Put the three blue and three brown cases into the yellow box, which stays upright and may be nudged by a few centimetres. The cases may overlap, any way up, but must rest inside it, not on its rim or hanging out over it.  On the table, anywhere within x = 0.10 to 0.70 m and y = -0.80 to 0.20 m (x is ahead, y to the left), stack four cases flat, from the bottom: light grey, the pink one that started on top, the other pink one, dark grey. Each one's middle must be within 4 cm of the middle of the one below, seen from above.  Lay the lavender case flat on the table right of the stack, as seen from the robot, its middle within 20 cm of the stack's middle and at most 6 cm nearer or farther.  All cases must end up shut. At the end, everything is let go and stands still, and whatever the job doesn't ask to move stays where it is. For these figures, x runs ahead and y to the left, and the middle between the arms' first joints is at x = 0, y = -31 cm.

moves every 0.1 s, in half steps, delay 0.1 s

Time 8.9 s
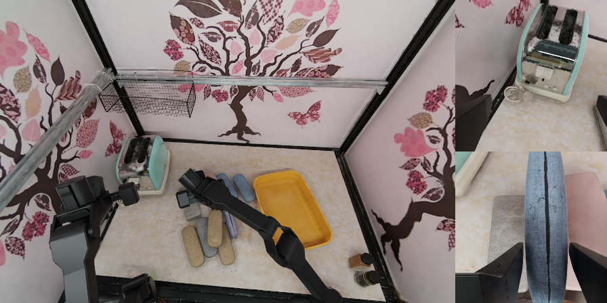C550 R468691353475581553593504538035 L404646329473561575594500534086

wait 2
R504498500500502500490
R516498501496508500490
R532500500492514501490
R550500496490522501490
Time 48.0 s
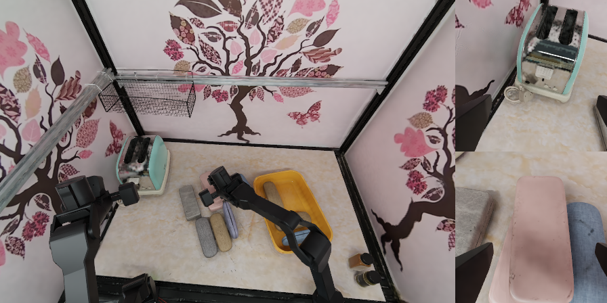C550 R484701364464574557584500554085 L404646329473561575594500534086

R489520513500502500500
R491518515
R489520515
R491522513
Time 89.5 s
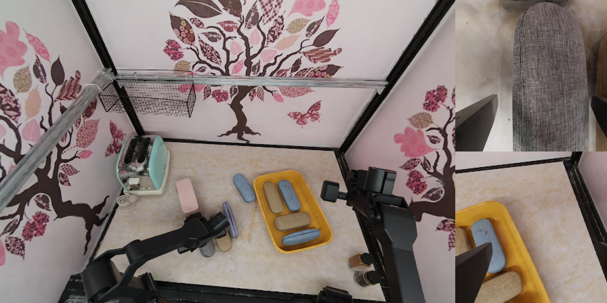C550 R597657336516571568597501477086 L470719316488594532593500536076

L502514502
L502510500500500500465
L500504500500500500465
L500500500500500500480
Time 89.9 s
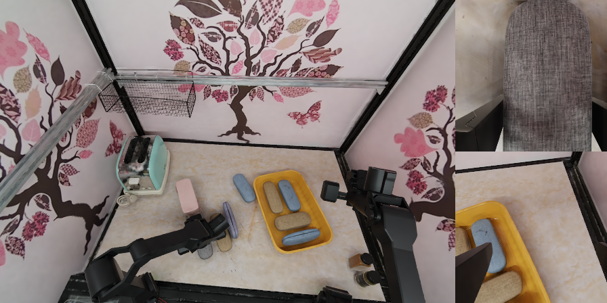C550 R597657336516571568597501477086 L470721316488594532593500536056

L500500500500500500486
L500500500500500500486
L500500500500500500486
L500488500
L500476498
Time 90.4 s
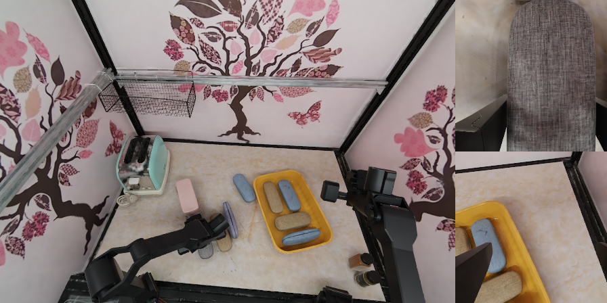C550 R597657336516571568597501477086 L470720316488594532593499536056

L502470500
L500470500
L500470500
L500470500
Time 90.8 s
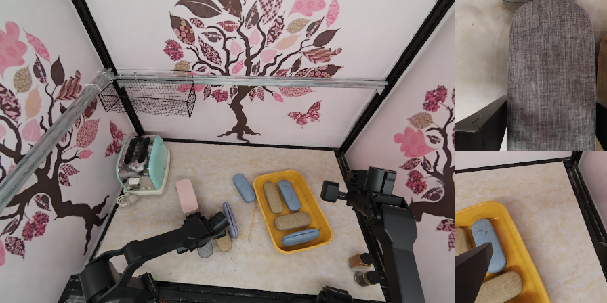C550 R597657336516571568597501477086 L470715316488594532593500536056

L500470500
L500470500
L500468500
L500468500
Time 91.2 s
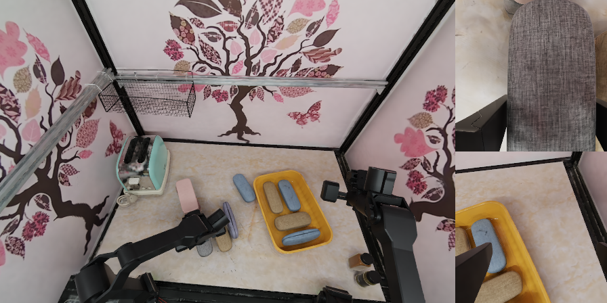C550 R597657336516571568597501477086 L470709316488594532593500536056

L500470500
L500470500
L500470500
L500470500
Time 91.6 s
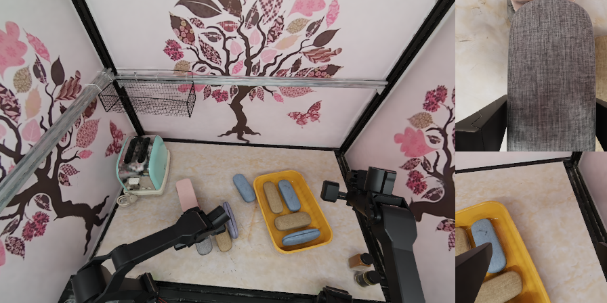C550 R597657336516571568597501477086 L470703316488594532593500536056

L500470500
L500468498
L500468498
L500470500
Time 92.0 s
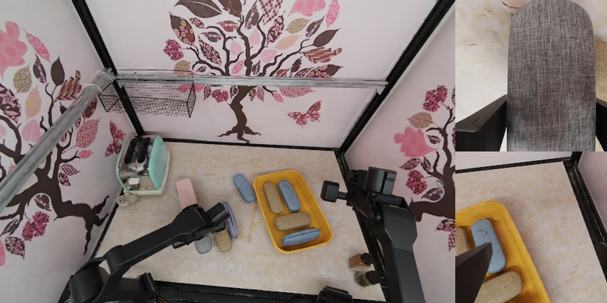C550 R597657336516571568597501477086 L470697316488594532593500536056

L500482500
L500494500
hold
hold
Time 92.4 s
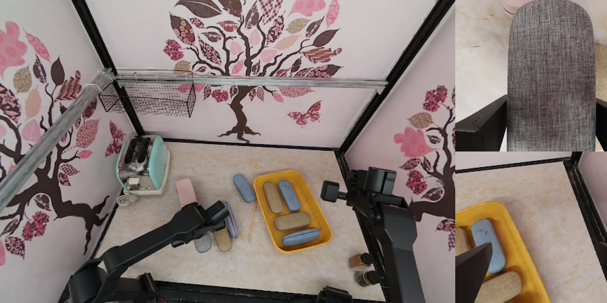C550 R597657336516571568597501477086 L470695316488594532593500536056

L499498510
L495494539
L488490577498500500490
L476486606
L458488626
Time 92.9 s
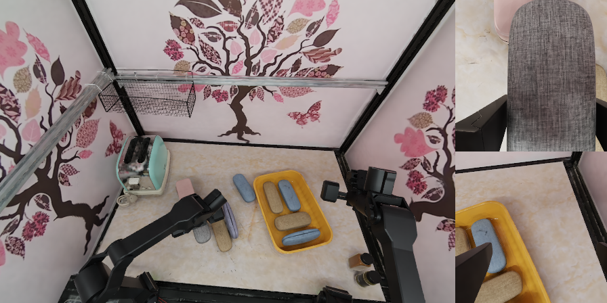C550 R597657336516571568597501477086 L468693329488594531593500536056

L440490629502504500490
L429492620
L433494595502502502490
L454496560
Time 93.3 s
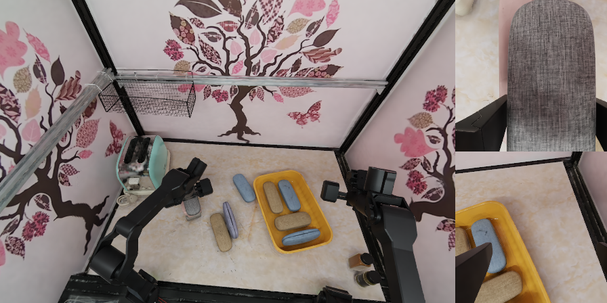C550 R597657336516571568597501477086 L454692353489594532594499535055

L482498523
L498500504
hold
hold
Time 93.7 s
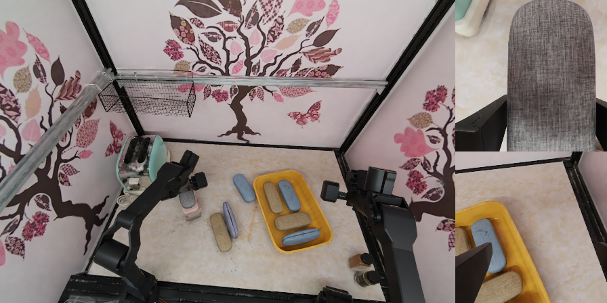C550 R597657336516571568597501477086 L452692356489594532594500534055

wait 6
L500510500
L500518502
L500514502
L500512500
L500512500
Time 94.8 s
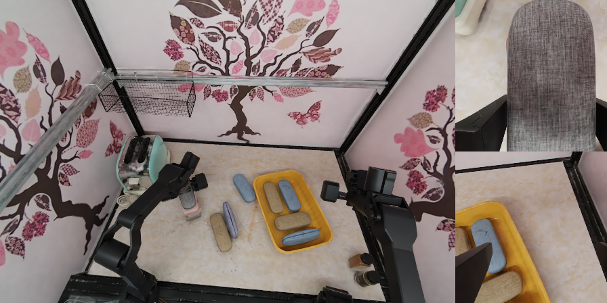C550 R597657336516571568597501477086 L452695356489594532594500534055

L500508500502500500519
L500502500502500500519
L500502498500500500515
hold
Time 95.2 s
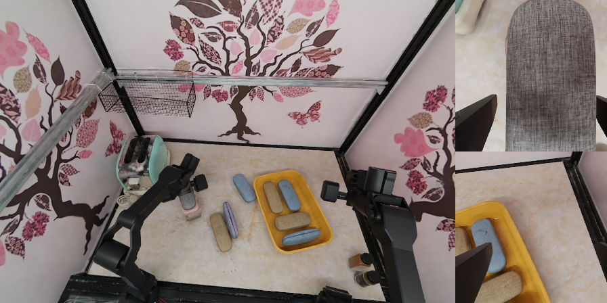C550 R597657336516571568597501477086 L452696356489594533594499534073

hold
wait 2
L500490500
L502482500
L500476500
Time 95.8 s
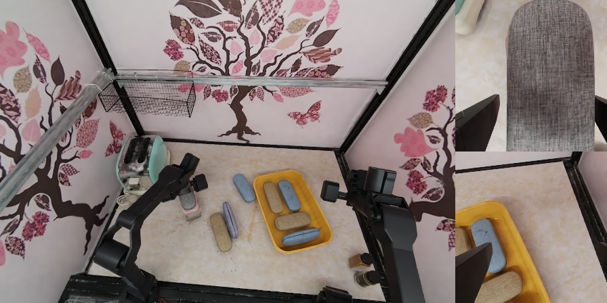C550 R597657336516571568597501477086 L452694356489594533594499534073

L500476500
L500476500
L500478498
L500480498500500500513
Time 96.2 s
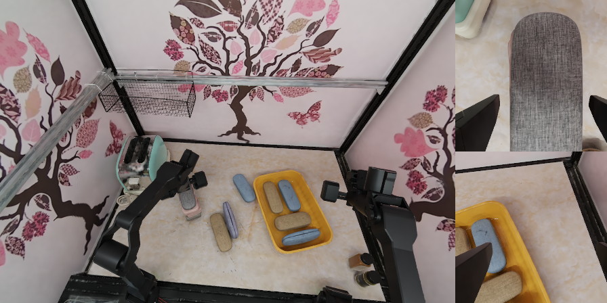C550 R597657336516571568597501477086 L452690356489594533594499534073

L500480500500500500513
L500488500500500500505
L500494500
hold
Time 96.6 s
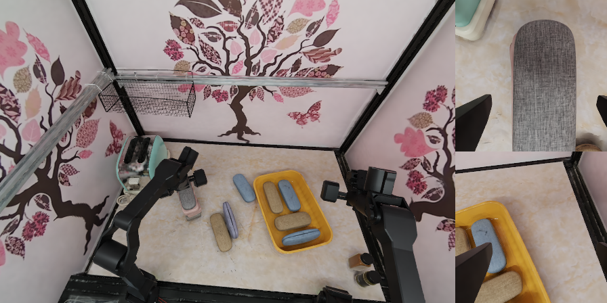C550 R597657336516571568597501477086 L452687356489594533594499534086

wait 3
L494496500
L478478498506504498500
L455456493512508497500
L437436487518514497500
L422424478524516498500
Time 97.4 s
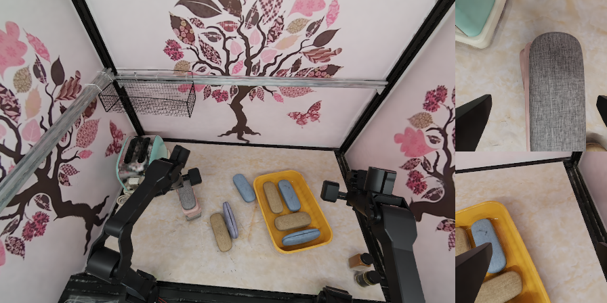C550 R597657336516571568597501477086 L444679354492591540595495530086

L417418468528516502500
L419418458533516505500
L424422452533516511500
L436430449531514516500
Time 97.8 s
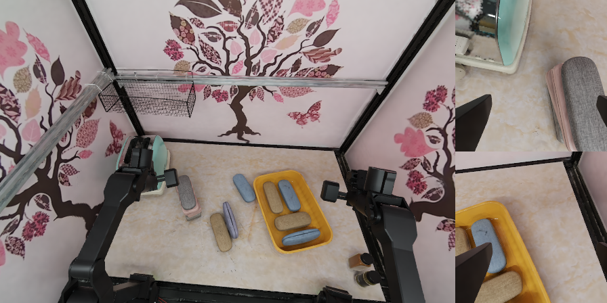C550 R597657336516571568597501477086 L428662347495580559598493518086

L450442452525512516500
L465458459519508515500
L480474473513506509500
L491490489504502504500
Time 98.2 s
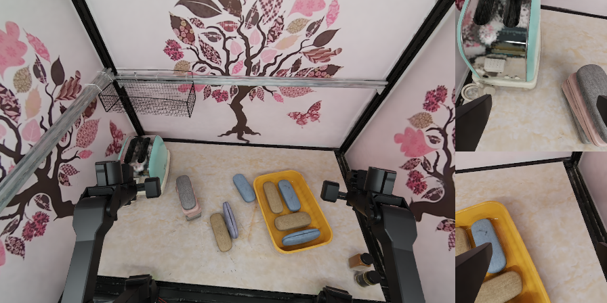C550 R597657336516571568597501477086 L420653339492570571599501511086

hold
hold
hold
hold
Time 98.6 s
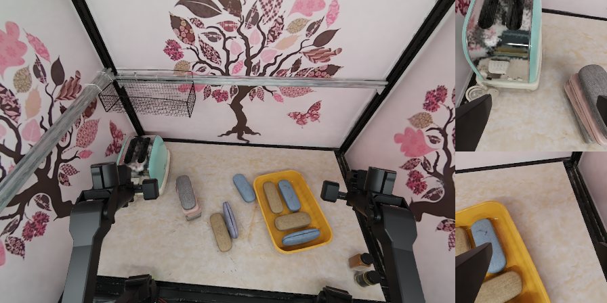C550 R597657336515571568597500477086 L419653339492570571599501510086

R494502502498498500500
R479506514494494504500
R454514530490490507500
R431522541487486511500
R406530549483480511500
R382536551479476512500
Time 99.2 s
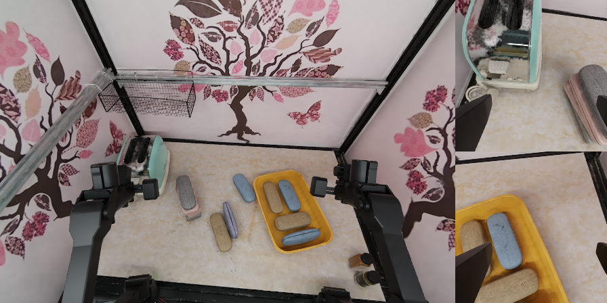C550 R584661343505578562599505487086 L419653339492570571599501510086

R359546547475474512500
R340554537473474510500
R323562522470474506500
R312570503468472500500
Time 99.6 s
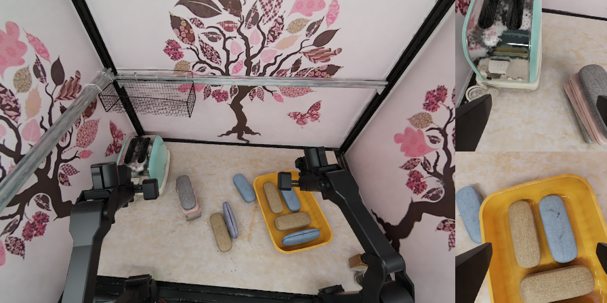C550 R552672351489588546599510504086 L419653339492570571599501510086

R310576479470474496500
R312578456471474494500
R323580438475476490500
R340578424477476488500
